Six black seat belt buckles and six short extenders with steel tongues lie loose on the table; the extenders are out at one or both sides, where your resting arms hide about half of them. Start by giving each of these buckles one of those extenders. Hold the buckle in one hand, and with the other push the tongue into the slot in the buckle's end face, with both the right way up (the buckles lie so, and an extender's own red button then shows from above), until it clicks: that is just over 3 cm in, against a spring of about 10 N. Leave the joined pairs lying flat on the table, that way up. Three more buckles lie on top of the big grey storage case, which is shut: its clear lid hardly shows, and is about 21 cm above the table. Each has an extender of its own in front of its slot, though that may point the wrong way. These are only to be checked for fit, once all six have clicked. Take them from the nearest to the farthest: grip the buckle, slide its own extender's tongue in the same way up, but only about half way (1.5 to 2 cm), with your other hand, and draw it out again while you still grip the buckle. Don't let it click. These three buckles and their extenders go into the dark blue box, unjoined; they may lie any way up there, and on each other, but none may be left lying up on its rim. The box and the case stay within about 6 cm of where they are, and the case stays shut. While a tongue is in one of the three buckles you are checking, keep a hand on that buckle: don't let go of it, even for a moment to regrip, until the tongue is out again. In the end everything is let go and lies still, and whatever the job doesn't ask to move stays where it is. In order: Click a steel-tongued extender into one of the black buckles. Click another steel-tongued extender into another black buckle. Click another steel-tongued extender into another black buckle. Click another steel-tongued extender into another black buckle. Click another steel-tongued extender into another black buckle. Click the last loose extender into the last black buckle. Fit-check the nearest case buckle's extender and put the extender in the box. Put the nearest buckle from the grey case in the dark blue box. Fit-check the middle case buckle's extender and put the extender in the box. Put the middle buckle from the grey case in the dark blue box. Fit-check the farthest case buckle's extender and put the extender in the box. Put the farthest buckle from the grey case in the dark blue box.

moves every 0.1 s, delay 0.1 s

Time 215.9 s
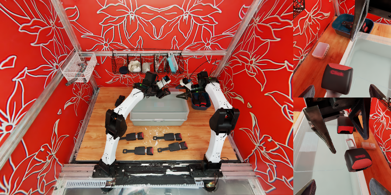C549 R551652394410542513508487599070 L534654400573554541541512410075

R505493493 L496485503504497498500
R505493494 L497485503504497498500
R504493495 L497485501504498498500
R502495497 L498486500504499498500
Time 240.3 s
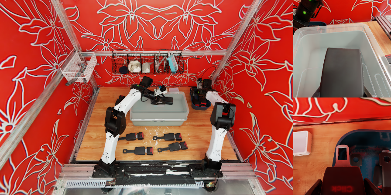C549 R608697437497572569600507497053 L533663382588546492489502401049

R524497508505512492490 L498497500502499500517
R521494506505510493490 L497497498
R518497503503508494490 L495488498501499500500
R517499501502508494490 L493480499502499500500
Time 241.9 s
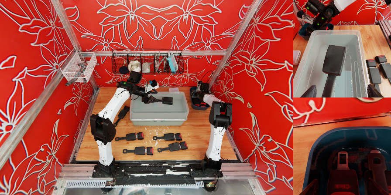C549 R613703439508567574599502488062 L515646375586550506507501400070

R503489493500501499500 L462503489493479510500
R503473489501501499500 L461504487492478511500
R499460479502499499500 L459505487492478511500
R496444471502497500500 L458507487491477511500
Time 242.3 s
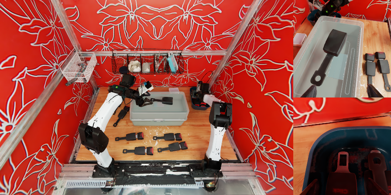C549 R613702438508567573599502488062 L504643370580556520525499403070

R487432464504488502507 L457510486489477512500
R478429461504480504507 L457512484488477512500
R469433457503472505500 L457512483488477512500
R466438455502467506500 L455514482487476512500
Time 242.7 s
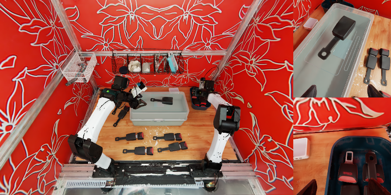C549 R607680429496562579600505502068 L493642365570564532545496411070

R463441453501464506500 L455513481487476512500
R459440451501463506500 L454513481487476512500
R456441450502462506500 L455511481488477512500
R453440448502462506500 L454509481488477512500
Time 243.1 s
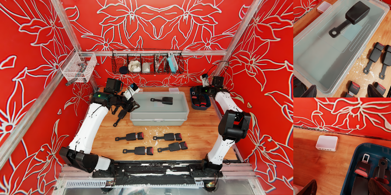C549 R598663419467558575594510533068 L481641360557571541563494423070

R449447445502462505500 L454506480489477512500
R448454444501462504500 L454503480490477512500
R445469445499463503500 L454503481490477512500
R442479447497464502500 L455504481489477512500
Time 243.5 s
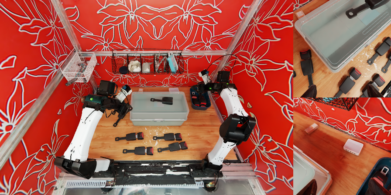C549 R587650410446554564580510560068 L471642355544578545577494436070

R434490449497464500500 L456509482488478512500
R432498451496465498500 L457513482486478512500
R431508454497466495500 L462513483487481511500
R432513456498468493500 L467512483488484510500
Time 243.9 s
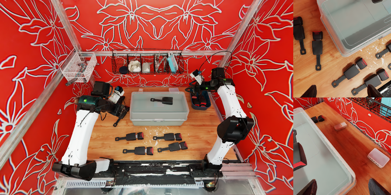C549 R564644397428556541552504586068 L458644351526586544589496455070

R435516457498470492500 L473509485490487508500
R440515460499473492500 L477508487492490508500
R458515469498480492500 L483505490494493506500
R474517475496486493500 L488503493496495505500
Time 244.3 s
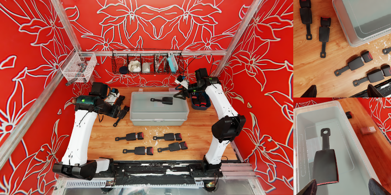C549 R542647386423560519524499597068 L453646348518590540593498464070

R491513484495492495500 L490502494497496504500
R499510488495496496500 L492501495497497504500
R503505491496498497500 L492501495497497504500
R503503491496499498500 L493501495497498503500
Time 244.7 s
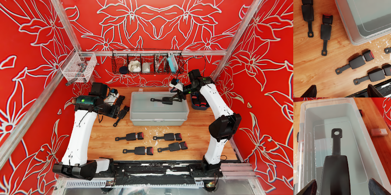C549 R539650385424563515518499598068 L452646348516590540594499465070

R503502491496499499500 L494501496498498503500
R503503491495499499500 L496501498
R502502492496499499500 L498501499
R502501494497499500500
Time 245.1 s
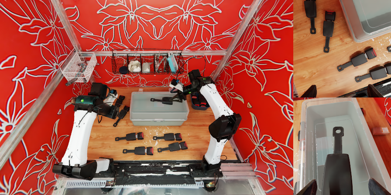C549 R539650383424564513517501598068 L451646347513591539594501467070

R501501496
R501501498
hold
hold
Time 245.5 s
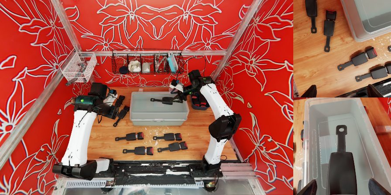C549 R540651382425565511517502599068 L451646346513591539594501467070

hold
hold
hold
hold
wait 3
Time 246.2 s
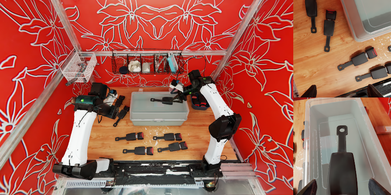C549 R540651382424565511516503599068 L451646347513591538594501467070

R494511501
R489521502
R486529502
R483525502
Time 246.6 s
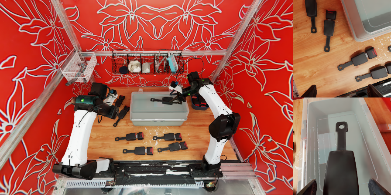C549 R538659382424565508516507598068 L451646347513591538594501467070

R485513503505501500500
R489504504506502500500
R495499502504502498494
R498499500502503498494
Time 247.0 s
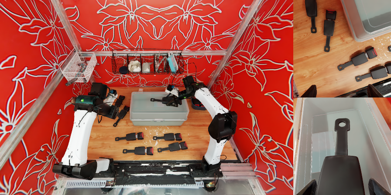C549 R534663383423563509515504599066 L451646347513591538594501467070

R500499499501503497500
R501499498501502497500
R501499497501502497500
R501499497501502497500
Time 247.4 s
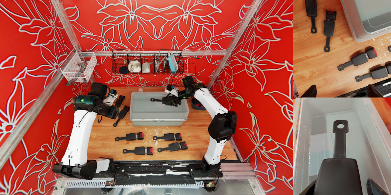C549 R533663384423563510515504599063 L451646347513591539594501467070

R501499497501502497460
R502498497500502498460
R502498498500501499460
R502498498500500499460
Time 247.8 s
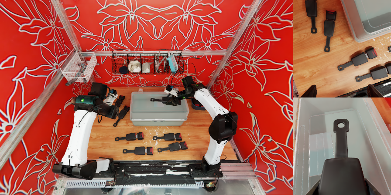C549 R533663383424564511517503599050 L451646347513591539594501467070

R501498499500500500460
R501498499
R501498499
R501486501502500500490
R500473503503500501490
R504459504504502501490
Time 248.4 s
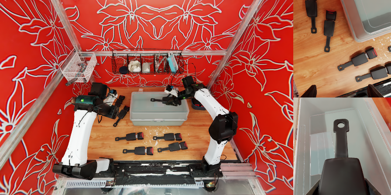C549 R534662382426566511518504598050 L451646347513591539594501467070

R505449507505503503490
R525456508506512504490
R544466508507521505490
R564477514507530504490
